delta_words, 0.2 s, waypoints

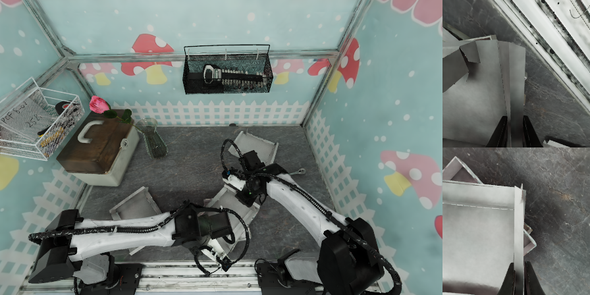R 80 685 301, -25 96 16, 57 1 82, 9. L -51 698 148, 12 99 12, -69 17 -70, 14. Camera 796, 0 78 62, 100 0 0

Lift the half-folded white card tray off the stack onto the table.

R left 1 up 9 away 1 tipaway 1 close 4 L left 4 up 7 near 1 tipleft 1 close 4
